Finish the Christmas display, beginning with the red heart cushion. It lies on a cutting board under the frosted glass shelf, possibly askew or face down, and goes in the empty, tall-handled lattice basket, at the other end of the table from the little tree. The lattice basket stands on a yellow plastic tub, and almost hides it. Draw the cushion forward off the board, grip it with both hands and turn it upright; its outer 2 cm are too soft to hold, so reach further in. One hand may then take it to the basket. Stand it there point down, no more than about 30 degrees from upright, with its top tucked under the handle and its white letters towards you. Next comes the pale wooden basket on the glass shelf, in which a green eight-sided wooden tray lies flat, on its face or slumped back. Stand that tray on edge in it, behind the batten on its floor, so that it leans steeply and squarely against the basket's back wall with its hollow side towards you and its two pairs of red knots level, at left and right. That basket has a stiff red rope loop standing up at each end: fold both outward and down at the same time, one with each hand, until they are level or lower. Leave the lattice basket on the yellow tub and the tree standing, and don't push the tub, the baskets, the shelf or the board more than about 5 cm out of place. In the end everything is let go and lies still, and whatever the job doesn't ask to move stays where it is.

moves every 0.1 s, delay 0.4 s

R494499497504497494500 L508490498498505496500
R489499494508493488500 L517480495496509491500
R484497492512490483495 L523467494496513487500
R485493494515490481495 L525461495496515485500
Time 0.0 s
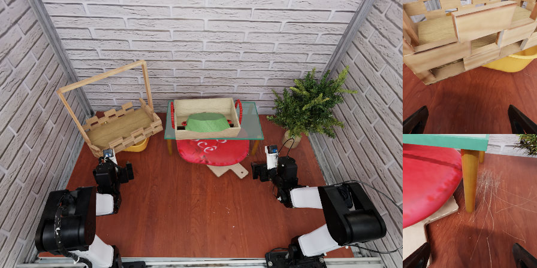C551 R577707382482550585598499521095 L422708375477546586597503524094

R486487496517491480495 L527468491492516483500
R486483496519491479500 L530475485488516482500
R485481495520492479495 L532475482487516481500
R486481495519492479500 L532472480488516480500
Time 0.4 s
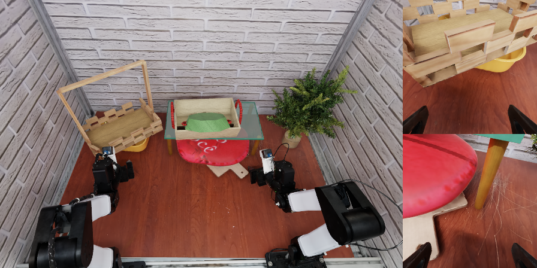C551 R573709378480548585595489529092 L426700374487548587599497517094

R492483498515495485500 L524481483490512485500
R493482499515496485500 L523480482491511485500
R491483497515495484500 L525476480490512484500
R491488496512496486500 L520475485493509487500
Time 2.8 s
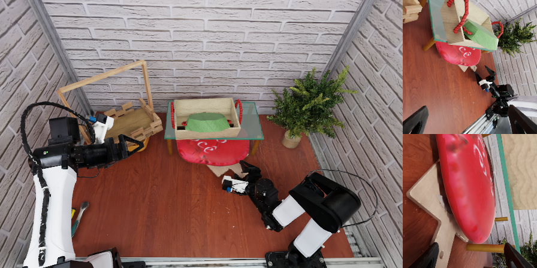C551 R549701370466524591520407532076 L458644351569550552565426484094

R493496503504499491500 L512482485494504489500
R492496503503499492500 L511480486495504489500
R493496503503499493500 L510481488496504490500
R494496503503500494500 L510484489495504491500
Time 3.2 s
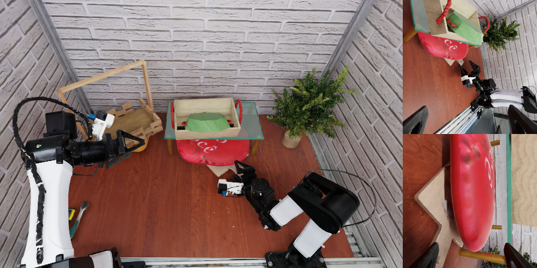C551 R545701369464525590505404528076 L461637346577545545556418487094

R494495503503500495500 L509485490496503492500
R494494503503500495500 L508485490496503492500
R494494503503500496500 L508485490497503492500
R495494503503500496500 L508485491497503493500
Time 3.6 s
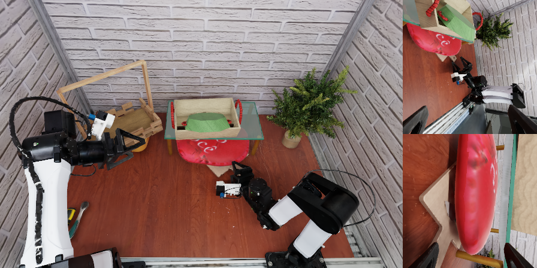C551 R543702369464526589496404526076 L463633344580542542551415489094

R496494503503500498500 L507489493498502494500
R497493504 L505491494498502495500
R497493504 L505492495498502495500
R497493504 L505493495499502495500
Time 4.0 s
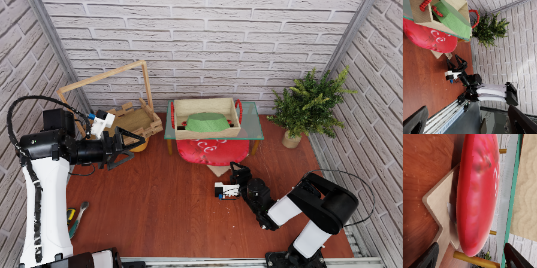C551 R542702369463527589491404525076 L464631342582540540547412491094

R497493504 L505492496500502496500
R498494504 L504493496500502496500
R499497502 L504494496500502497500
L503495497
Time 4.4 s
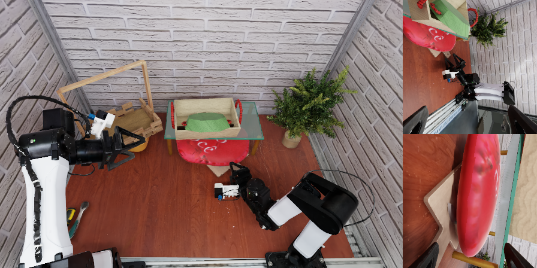C551 R541702369463526589489404524076 L465630342583540539546412492094

L502498499
hold
hold
hold
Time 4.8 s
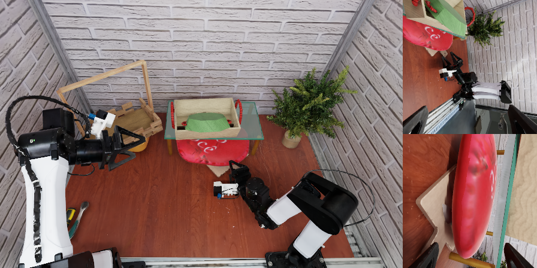C551 R541700369464525590490403523076 L465628341584537538543410492094

hold
R492503513500501501500
R485506526501503502500
R486506527501503502500
R490505526501503502500
R493502523502503503500
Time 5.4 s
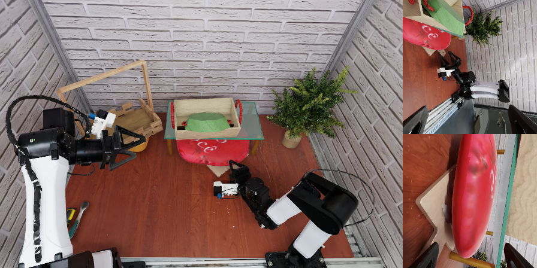C551 R541700370464525590490403523076 L466628341585537538542410492094

R493502524502503503500
R498503518501503502500
R500503515
R501502514
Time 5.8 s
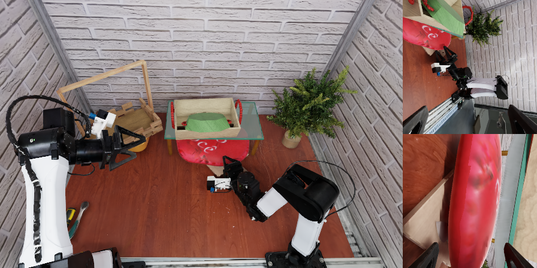C551 R535703377465524590490403522076 L466628341585537538542410491094

R501504514
R501505512
R501505510
R500505510
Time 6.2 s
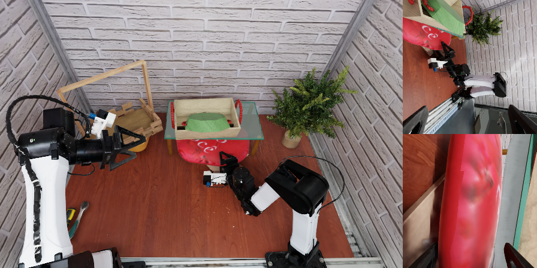C551 R532703383466523591491403521076 L466628341585537538543410491094

R500505510
R500506509
R501507506
R502507503
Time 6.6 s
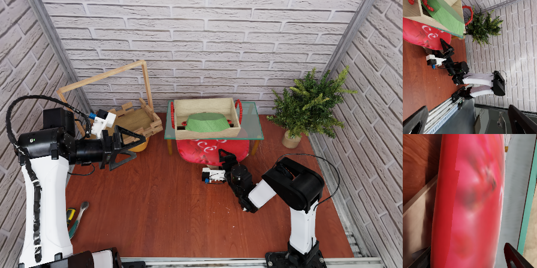C551 R531704386467522592492402520076 L466628341585537538543410491094

R502506501
R502506501
R502506501
R502506501
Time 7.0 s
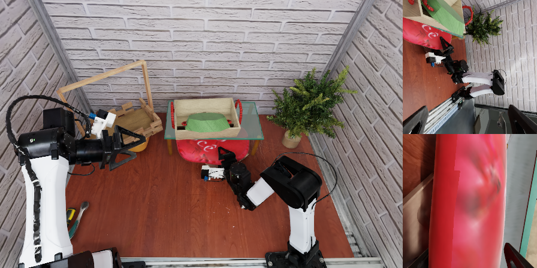C551 R531704389468521592493402520076 L466628341585537538543410491094

R501505501
R501504500
R500503500
hold
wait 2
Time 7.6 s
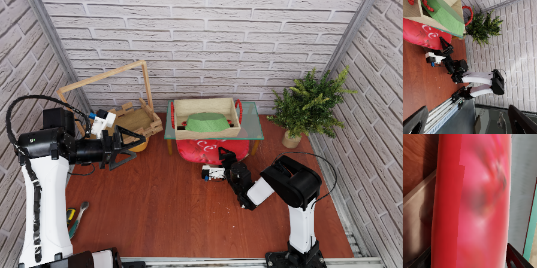C551 R531705389468522592493402521076 L466628341585536538543410491094

hold
hold
R500499500500500501460
R500499500500500501460
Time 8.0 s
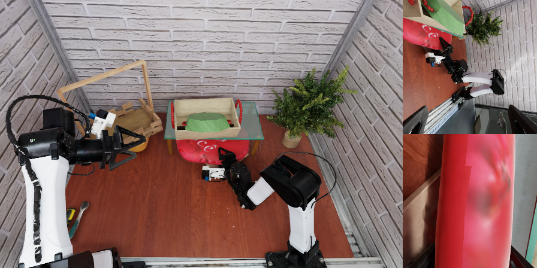C551 R531705389467523592492403521076 L466628341585537538543410491094

R504497490499497500460
R508494479499493500460
R514492467497487500460
R517491459496482500460
R517491456496477500490
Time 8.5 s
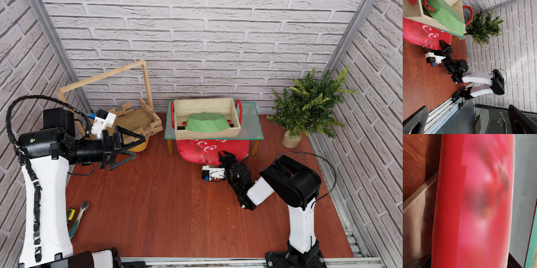C551 R531706389467523592492403522058 L466628341585537538543410491094

R514491454497474500490 L500500501
R506493464498479500490
R502493461499477500490
R501492457499475501490
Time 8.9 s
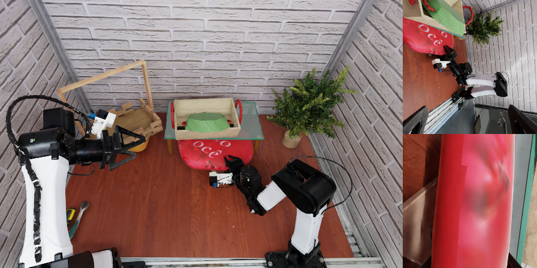C551 R537704381458526587490404525058 L466628341585537538543410491094

R499493462499479501490
R495491462499477502490
R491490462499475503490
R490485456500471504490 L500501500500501499500
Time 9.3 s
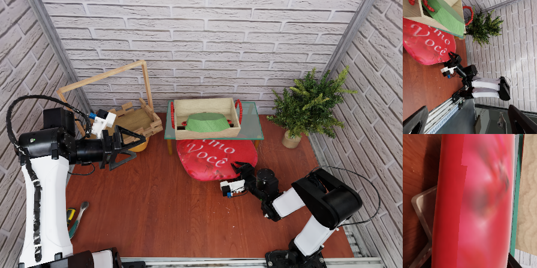C551 R543703371443529577486404526058 L466628341585537538543410491094

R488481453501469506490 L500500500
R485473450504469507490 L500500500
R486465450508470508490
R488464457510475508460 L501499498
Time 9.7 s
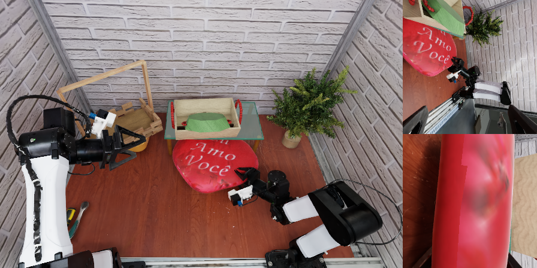C551 R545701363430531565483405527058 L466628341585537538543410491094

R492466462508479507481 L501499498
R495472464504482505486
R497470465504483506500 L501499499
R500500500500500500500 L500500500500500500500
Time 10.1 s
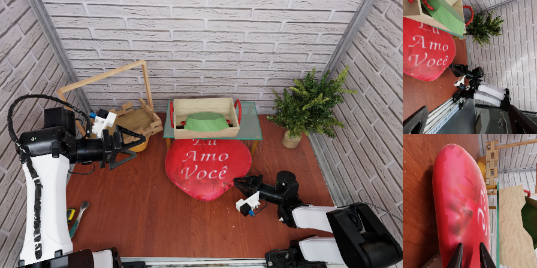C551 R542693351414524546484403520017 L466629342585537537543410491094

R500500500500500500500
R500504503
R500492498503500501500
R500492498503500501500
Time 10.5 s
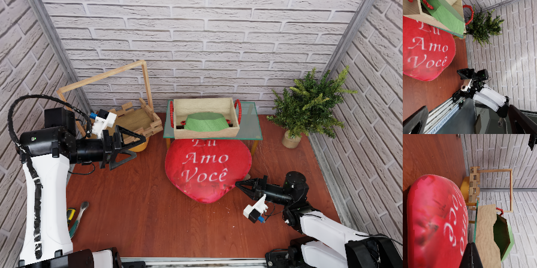C551 R541682343407513534489401508000 L466629342585537537543410491094

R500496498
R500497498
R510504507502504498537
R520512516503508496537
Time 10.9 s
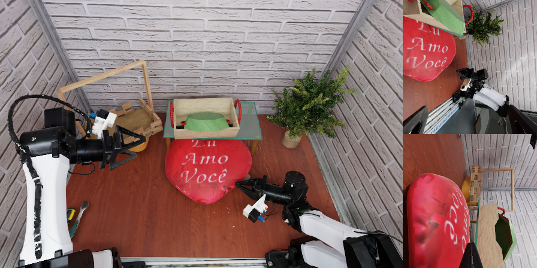C551 R541684344407514535489401511000 L466629342585537537543410491094

R521515517502508496523
R521519516502508495537
R520517514504507495537
R521516514504507494519
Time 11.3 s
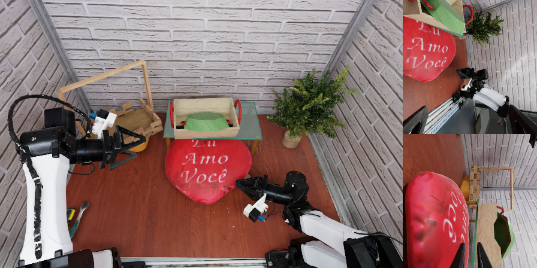C551 R543684345408514538489401510025 L466629342585537537543410491094

R514513507504504495500
R511511504503502496515
R510511504503502496515
R510511505502503497508
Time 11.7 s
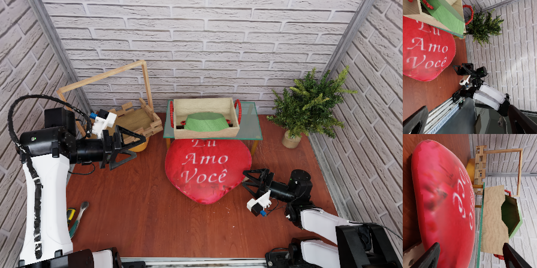C551 R551688352414518548486402511073 L466629342585537537543410491094

R508509503502502497500
R507508502502502497500
R507508502502502497500
R507509502501502498500
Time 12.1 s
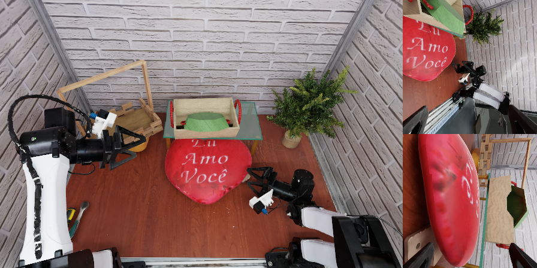C551 R555691355418520553483402510087 L466629342585537537543410491094

R507509503501502498500
R507508502
R504506500
R502504498
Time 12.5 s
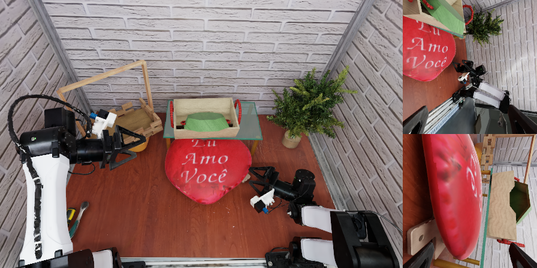C551 R557692357419521556481402509087 L466629342585537537543410491094

R499503497
R499503497
R499503497
R499504496
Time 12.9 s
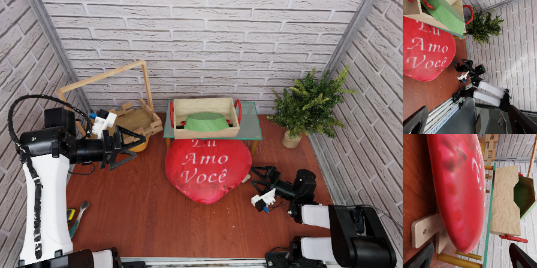C551 R560694358421521558481402510087 L466629342585537537543410491094

R499504497
R499503497
R500503497
R500502497
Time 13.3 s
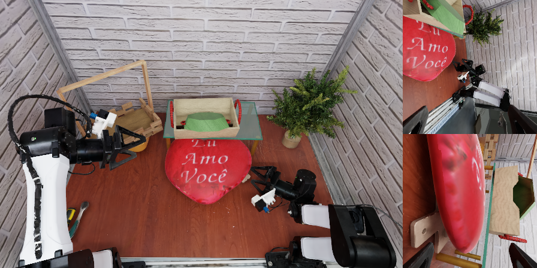C551 R560694358421521558480402509087 L466629342585537537543410491094

R500502498
hold
hold
hold
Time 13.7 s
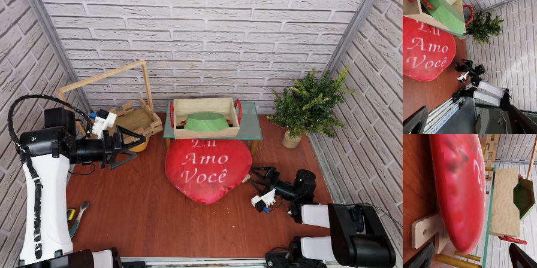C551 R559694358421521557480402508087 L466629342585537537543410491094

R489506508499501498500
R479513516498501497500
R478514519497502497500
R481507527500505498500
R484498531504506499500
R484498529504505499500
